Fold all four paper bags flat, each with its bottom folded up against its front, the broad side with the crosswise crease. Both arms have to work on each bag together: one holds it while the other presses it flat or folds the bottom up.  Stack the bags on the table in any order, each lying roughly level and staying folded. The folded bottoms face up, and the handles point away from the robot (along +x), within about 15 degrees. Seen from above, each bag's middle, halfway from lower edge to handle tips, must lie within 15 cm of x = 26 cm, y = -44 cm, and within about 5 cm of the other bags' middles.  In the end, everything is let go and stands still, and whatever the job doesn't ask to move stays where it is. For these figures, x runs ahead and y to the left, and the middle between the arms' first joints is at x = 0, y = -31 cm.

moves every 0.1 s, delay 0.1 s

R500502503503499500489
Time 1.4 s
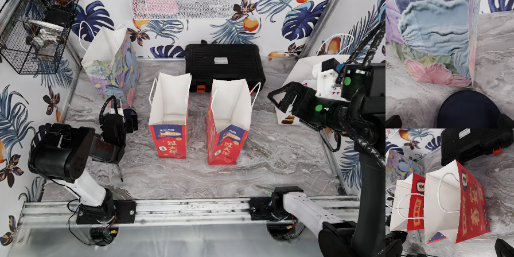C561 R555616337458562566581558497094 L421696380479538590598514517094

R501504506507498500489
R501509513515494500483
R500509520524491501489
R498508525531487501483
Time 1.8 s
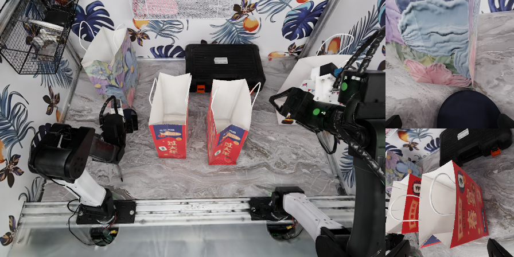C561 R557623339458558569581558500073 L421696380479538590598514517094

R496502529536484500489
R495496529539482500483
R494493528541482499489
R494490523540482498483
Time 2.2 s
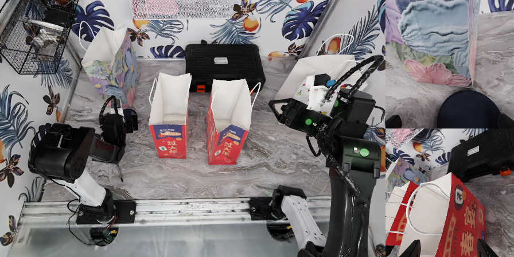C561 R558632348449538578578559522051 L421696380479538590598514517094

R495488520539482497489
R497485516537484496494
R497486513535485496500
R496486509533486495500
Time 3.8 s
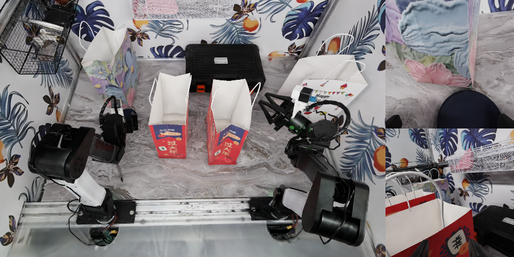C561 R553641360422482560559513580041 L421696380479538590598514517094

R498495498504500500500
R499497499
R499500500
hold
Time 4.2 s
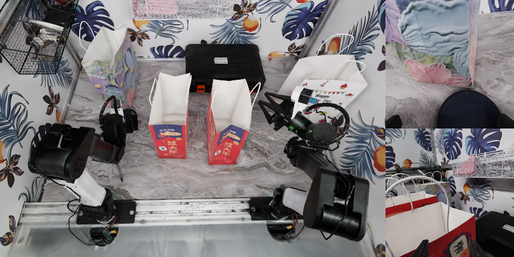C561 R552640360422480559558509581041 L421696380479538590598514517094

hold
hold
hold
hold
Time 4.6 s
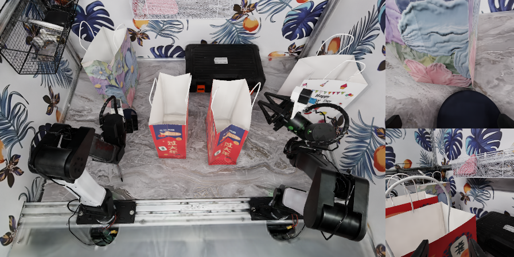C561 R552640360422479559559510580041 L421696380479538590598514517094

hold
hold
R496496503
R493491507
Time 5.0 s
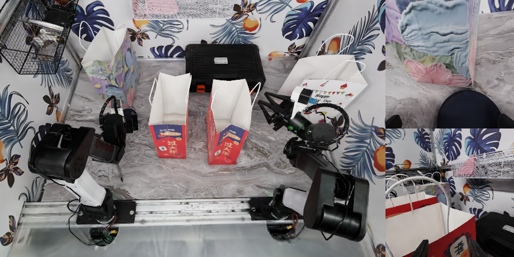C561 R552640360422479559559510580041 L421696380479538590598514517094

R485486514500499500500
R481480522
R479482526501501499495
R481489527500503499495
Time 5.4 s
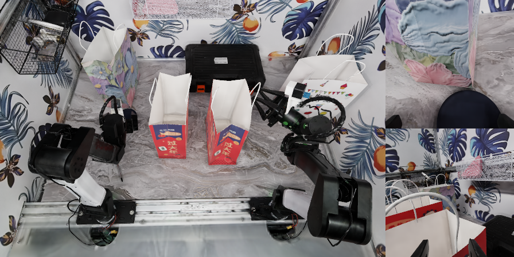C561 R544635362420478556555510583039 L421696380479538590598514517094

R488497524499504499492
R493500520499504499494
R498498514500503499489 L503498493499502500476
R500495509502502499491 L506495487499504500476
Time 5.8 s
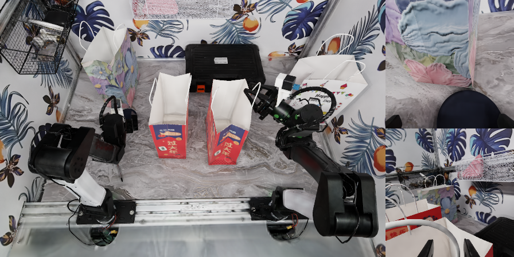C561 R540636367421480558556513581027 L421696380479538590598514517083

R501493507503501498473 L512489472498509501464
R501494505503501498477 L518482463497514501476
R502489505503501498493 L522481456496517502463
R503484505503500499500 L525485454494519503475
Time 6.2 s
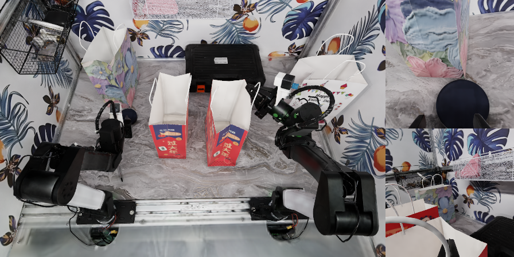C561 R540636368422481559557513581001 L425688371488535593599513508036

R507475507502502498500 L526497452491520504464
R510469507500503497500 L525505450489520505476
R512468510497506495499 L524511448487521506492
R515471512495509493499 L524513447487521506500
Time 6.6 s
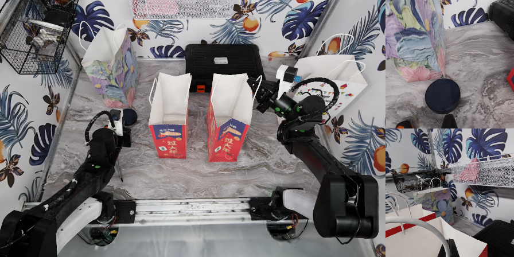C561 R542627370423481560559511580001 L434679358506533594598515488000

R514484516490512491499 L525517445486522507500
R515496520486516490499 L525519443485523507500
R514504522482519488499 L528518442485526508500
R513506522481521486499 L530512441486527507500
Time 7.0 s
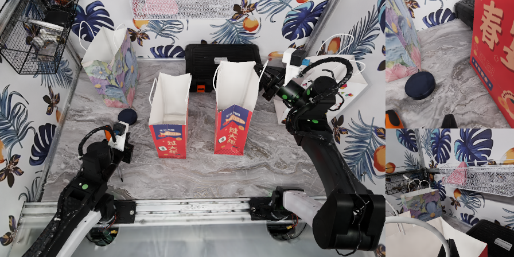C561 R545620376430492571570511570001 L443679342527538589592517465000

R512508521480522484499 L538504446487530507500
R513510521480524483499 L541500452487530507500
R516517522478526482499 L547496463488527507500
R517522523477527481499 L552491472490524506500
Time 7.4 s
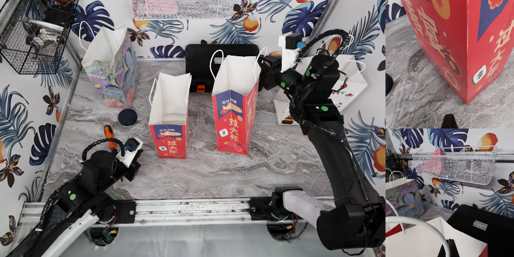C561 R546618382447514584585510552001 L458680326553551568572516433000

R519525521477527480499 L559489480493519504500
R520524518478527479499 L562483488496514501500
R521525516479527479499 L568480492500509497500
R521525515480527479499 L572478493502507494500
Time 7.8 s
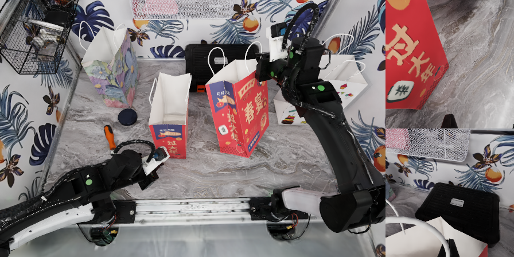C561 R548624388473541587596500529001 L477683317560566545550514414000

R522527515481528479499 L575479489503505492500
R522529515482529480499 L576480488504503491500
R521531513483529480499 L578482484504502490500
R520532511484530481499 L578483482504501490500
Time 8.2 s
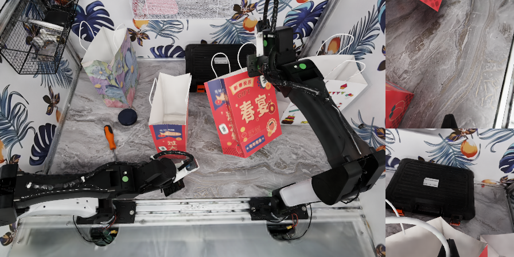C561 R550634394505559581598482507001 L499686311561569538538516409000

R518534506483529481499 L574485482503500490500
R517535501482528482499 L570486483503499490500
R516537491480525484499 L559486487502498491500
R515538483478524485499 L550487490502498492500
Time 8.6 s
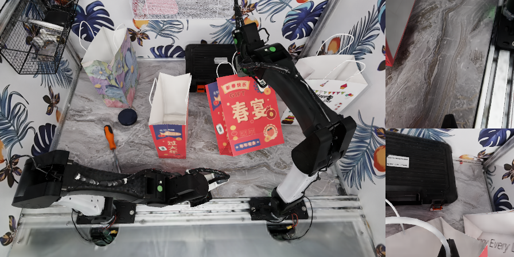C561 R552645398535568564592463489001 L520688303565567536533518407000

R515540477477520487499 L536487495502498493500
R514542476476518488499 L526488498501497494500
R514542477478513491499 L516489501501497495500
R511539482481510493499 L511489502501497496500
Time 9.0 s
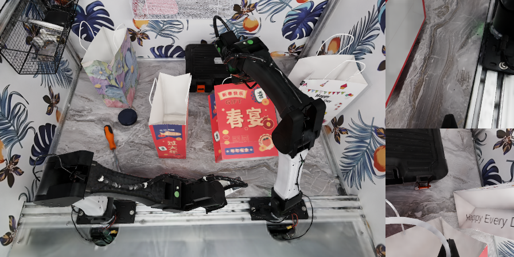C561 R554658394552575541585450484001 L528687301566566536532518407000

R509529487487506496499 L509489503500497496500
R507522491490504497499 L508490503500497496500
R506514493493503498499 L507491503500497496500
R505512494494502499499 L507492503500497497500
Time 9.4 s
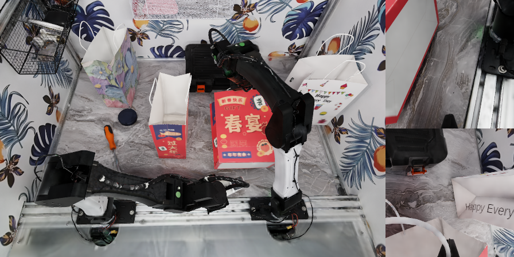C561 R555663392556576534583446484001 L529687301567565537533518407000

R504512494494502499499 L506492502500498497500
R504511494494501499499 L505494502
R503511494494501499499 L502497501
R504511494494501499499
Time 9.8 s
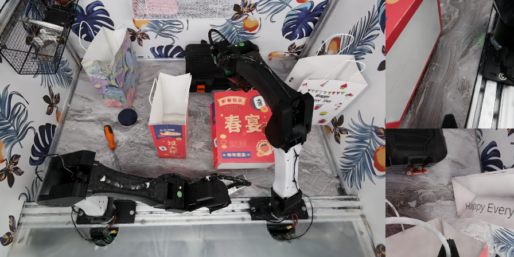C561 R555664392556576533582446484001 L530685302567563538535517408000

R503510495495501499499
R502508496496501499499
R502504498
R502501499
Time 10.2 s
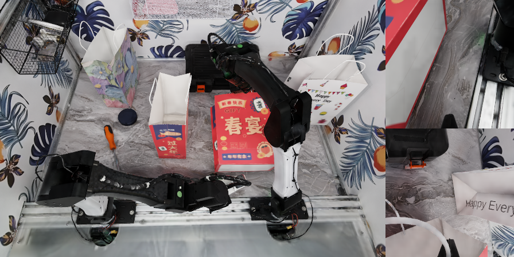C561 R555667391558576530581444486001 L530685302567563538535517408000

hold
R501498500
hold
hold
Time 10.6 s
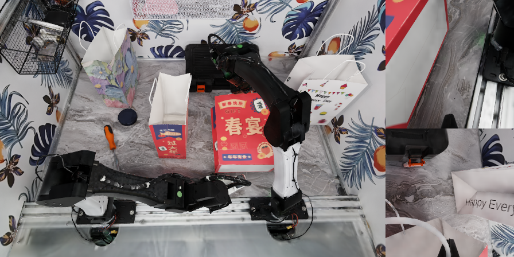C561 R556667391558576529581444486001 L530685302568563538535517408000

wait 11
R497509499499500501499 L500507508
R495519497 L501513516
R491534495496500501499 L501521524
R487545493495500501499 L499528528
R488543497497500502499 L497523522
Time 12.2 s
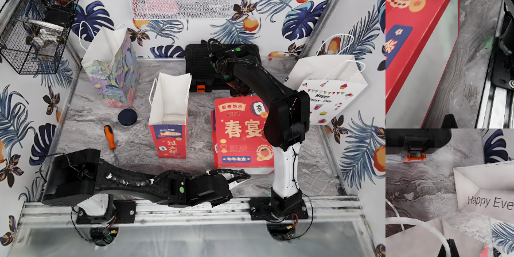C561 R556673389559577525581443487001 L531688309568562539538516409000

R489543501 L497515515501503501500
R491538503 L499505510501504500500
R492533504 L498504510501504500500
R492529504 L496507513500503502500
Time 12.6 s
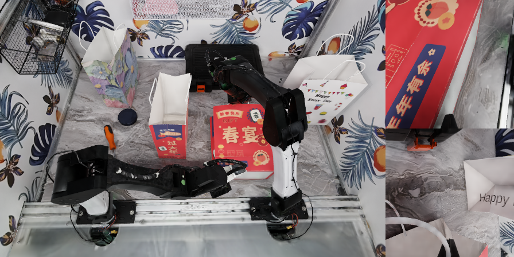C561 R555682388559577523581442488001 L532690314568562539537517409000

R492527504 L496508515500502502500
R493526504 L496509519
R494525503 L496509521
R495525501 L497510523
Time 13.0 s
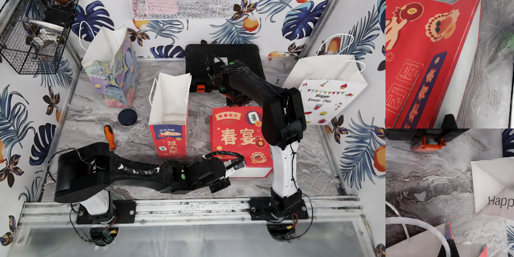C561 R554687390558578525581444487001 L531691318569562537536516408000

R496525499 L498510524
R496525498 L498513525
R497525497497499499499 L498515527
R498526495496498499499 L497518526
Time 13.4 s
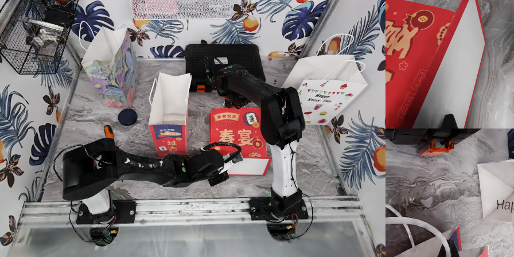C561 R554691391557577527582445484001 L531695325569563537535515408000

R498526493495498499499 L497521524
R498526492495498499499 L496524519
R499525492494498499499 L495527516
R499523491494498499499 L494528511
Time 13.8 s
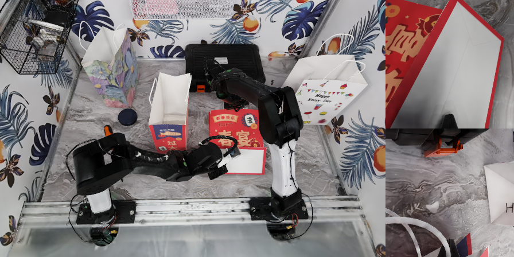C561 R554696392557577528582445483001 L532700331569562537536516408000

R499520491494498499499 L492528508
R500517490493498499499 L491528506
R500516490493498499499 L489529503
R500514490493498499499 L488527501499501504500
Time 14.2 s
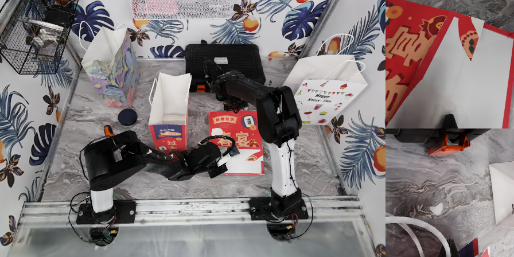C561 R553698393558577528582445483001 L533704334571559538536516408000

R499513489494498499499 L486525500499501506500
R499513489494498499499 L484525498498500507500
R500512490494498499499 L483525498498500508500
R500512490494498499499 L483525498497500508500
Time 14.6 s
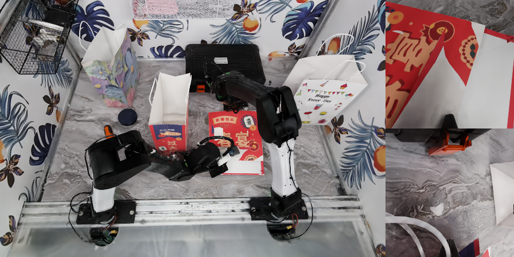C561 R553699392557577528582445483001 L534704334573557539536516408000

R500511491494498499499 L482525498497500509500
R500508492495498499499 L483524498498499509500
R500506493496498499499 L483524499498498509500
R500504494496499499499 L484522500498498509500
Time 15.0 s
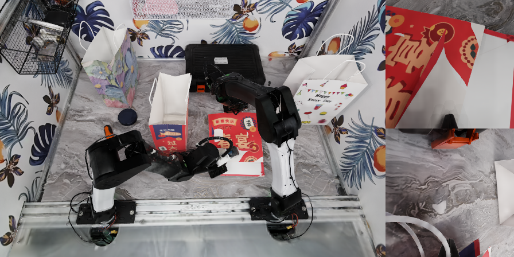C561 R553701391557578527582445485001 L534704334574556537534516407000

R500503494496499499499 L484522501497498509500
R500502494497499499499 L485522501497498509500
R501501494497499498499 L485522501497498509500
R501501494497499499499 L485522501498497509500
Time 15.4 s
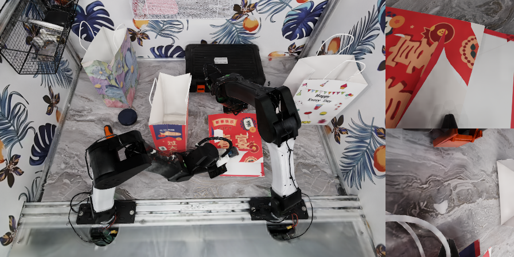C561 R553701391557578527582445485001 L533705334574556537534516407000

R501501495497499499499 L485522501498497509500
R501500497499500499521 L488518500498498508500
R502498500500500500521 L491515498499498506500
R499494500501500500516 L491515498499498506500
R494488503503501501500 L491514498499498506500
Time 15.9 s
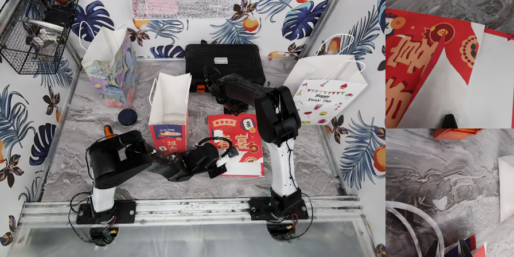C561 R554702390557578525582444488021 L533705334574556537534516407000

R486478500503501501500 L491514498499498506500
R478468496503500501500 L491514499499498506500
R474453495506498506500 L491514498499498506500
R476442495509496511500 L491514498499498506500
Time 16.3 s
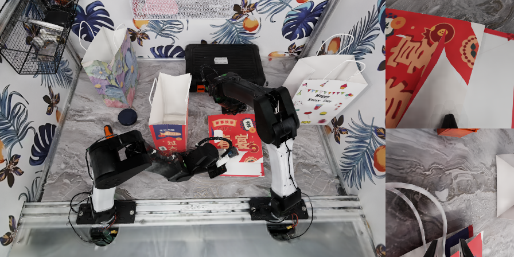C561 R549698387557579524582443492022 L533705334574556537534516407000

R488436497514491518500 L494509499499499504500
R496431501520487523500 L497504499499500502500
R497439503523482524500 L500487497500500500500
R493449511525479524500 L501471495500501499500
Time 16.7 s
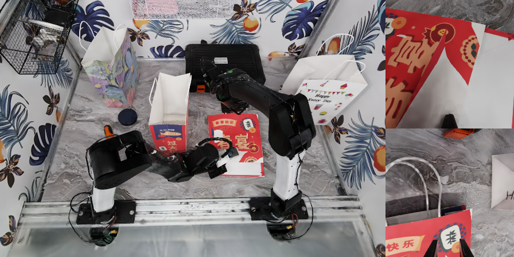C561 R548683380540585535591458499022 L533705334574556538535517408000

R484457516527478524509 L490457483
R475458518528476524509 L481446472501501496500
R465453518530475525509 L487440454501502493500
R459448519532475526505 L500438442501501492500
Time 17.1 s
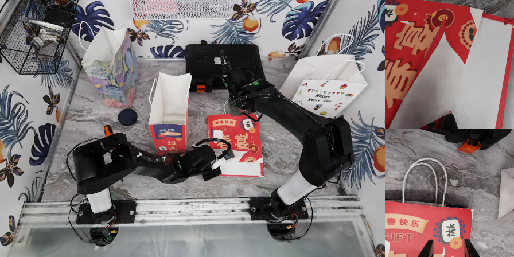C561 R545678376513585551596476515032 L524700327567563538534519408000

R455445517532476527507 L513443438499500493500
R453444515532476527505 L515450439498498495500
R453441512532476527500 L518452453498495494500
R454439510533476528500 L519450463498494492500
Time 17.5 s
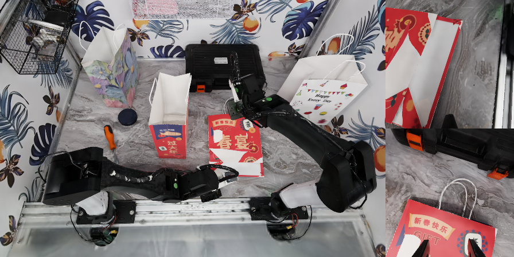C561 R536672375483575564594492534039 L525695305564568536528522407000

R456436508534475528500 L517452476497494490500
R457433506535475528500 L516456483497495489500
R459429503535475528500 L515460491497496488500
R462426502536476528500 L517461494497498486500
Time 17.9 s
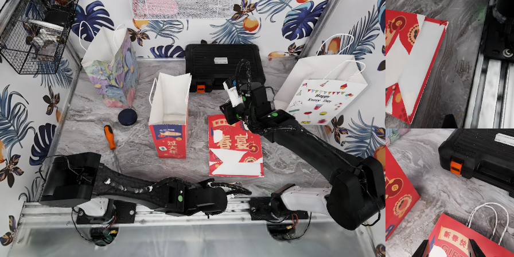C561 R525668372453557567583505555039 L525692300559570539532525408000

R464424500536476528500 L519461494496499485500
R465423498536476528500 L521460493496500484500
R466422495536476528500 L521459493496501484500
R468422492536476527500 L522459493497501484500
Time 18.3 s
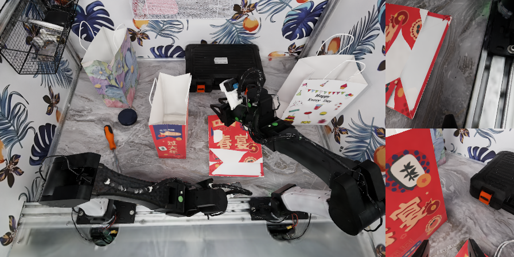C561 R515660369428532562567510573039 L525692300558571540533524409000

R471427491534477526500 L520461493497501485500
R475430489531479524500 L516470494497501488500
R480434488529482522500 L510483496498501492500
R485437487526485520500 L504496497499501497500
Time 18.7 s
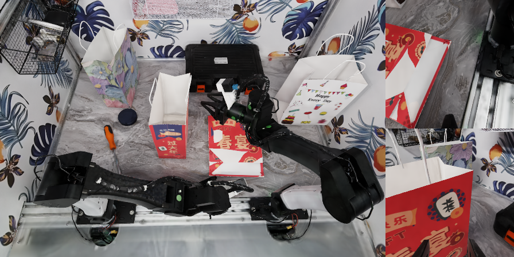C561 R506652368413508549549507587039 L530682299567563539536519409000

R491445488522489517500 L501502498
R494452489519492514500 L500504499
R499458492516495511500 L499504499
R501463494513497509500 L498504500
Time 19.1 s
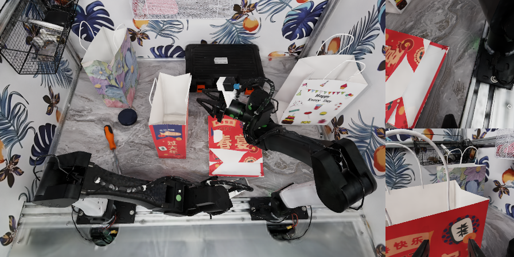C561 R504646366409495541541503591039 L531681299568562538536518408000

R502467495511499508500 L498504500
R502469496510499507500 L498504500
R503470497510500507500 L498504500
R503471497510500507500 L498504500
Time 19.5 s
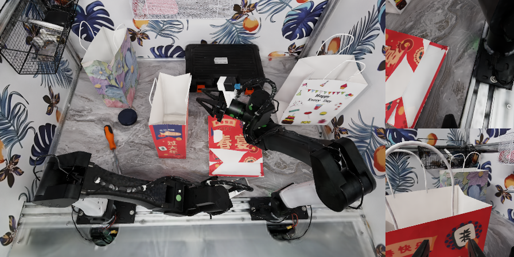C561 R503645365409493540540502592039 L531681299568562538536517408000

R503473497510500506500 L498504500
R502476498508500505500 L498504500
R502481498507500504500 L498504500
R501485498505500503500 L498504501
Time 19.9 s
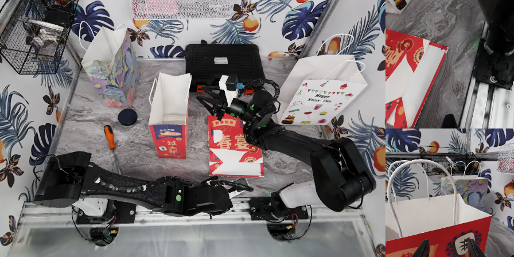C561 R503641365409488539539500592039 L531682299568562538535518408000

R501489499504500502500 L499503501
R501492500 L499503501
R500495500
R500498500
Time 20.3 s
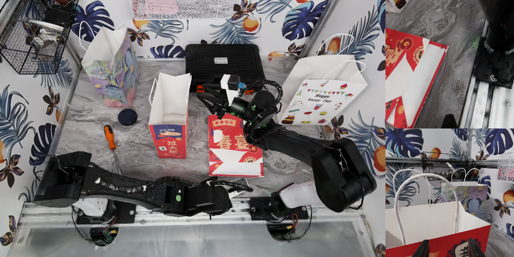C561 R504638365409484538539497592039 L530682299568562538535518408000

hold
R500502501
R500502501
R500502501
R500502501
R500502501
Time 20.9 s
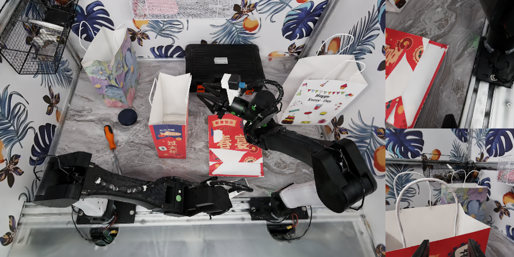C561 R504637364409484538539497592039 L530682299568563538535518408000

R500502501
R500502501
R500503501
R500503501
R500502501
R500502501
R495499505499499499500
R490496509499498500500
R480493515500497500500
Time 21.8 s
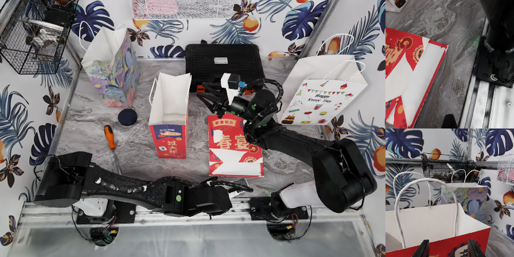C561 R503635366409484538539496592039 L530682299568563538535518408000

R472496519499496499500
R468500518498496499496
R467502514498497499500
R475506508498499499492
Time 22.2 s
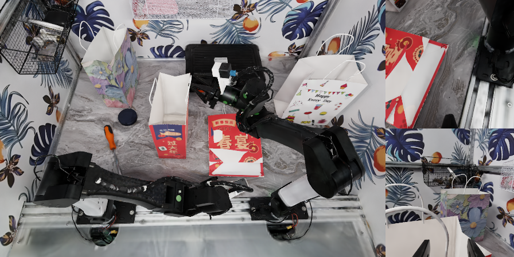C561 R494632371407483534535496594036 L530682299568563538535518408000

R483507507498500499494
R491507506498502499489
R495506505499502499492
R496506503499502499495
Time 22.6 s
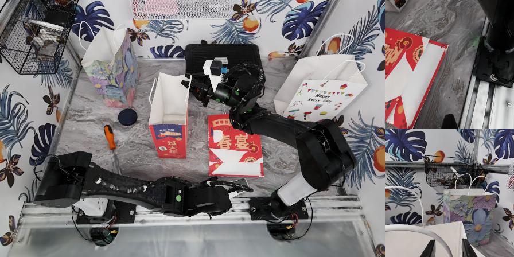C561 R491633372407484533534497594023 L530682299568563538535518408000

R496506503
R496505503
R497505502
R497504502500501500478
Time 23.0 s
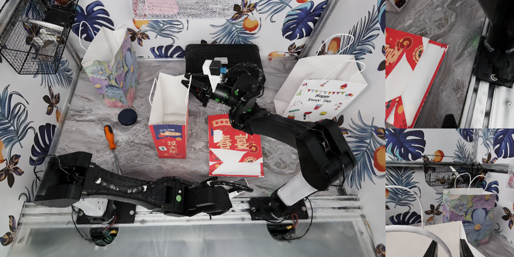C561 R490633372407485533534497594022 L530682299568563538535518408000

R499504502500501500478
R499502501500500500492
hold
hold
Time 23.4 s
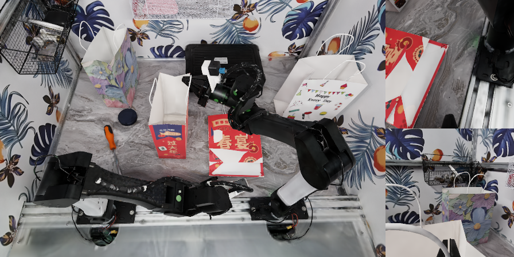C561 R490634373407485534535497594003 L530682299568563538535518408000

hold
R501496500
R503491501
R506478503498502499498
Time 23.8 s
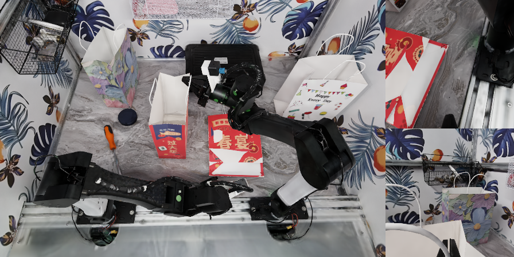C561 R490634373407485534535497594003 L530682299568563538535518408000

R509465505497503499498
R514451507493507498498
R518442508491511497498
R523446511487515494498
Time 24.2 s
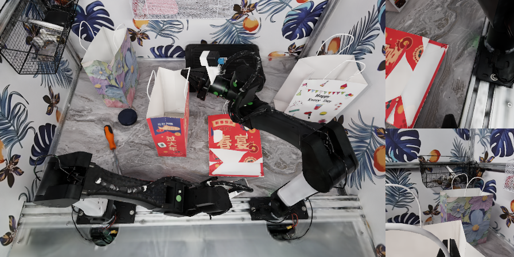C561 R490623375408488538538500592003 L530682299568563538535518408000

R525459514483518491498
R529479518479520487498
R533492520476522485498
R538501519475523483498
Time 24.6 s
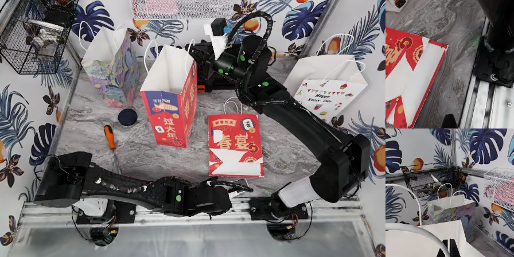C561 R495606380415500553553507584003 L530682299568563538535518408000

R542506520475524482498
R545518521475524481498
R548529521473524480498
R551538519473525478498
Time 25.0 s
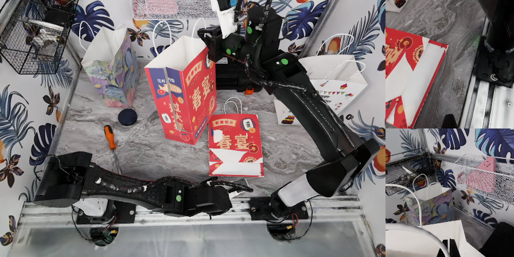C561 R505602387431523569572511568003 L530682299568563538535518408000

R553537517474525478498
R555539514475525478498
R557539513476525478498
R558542512477526477498
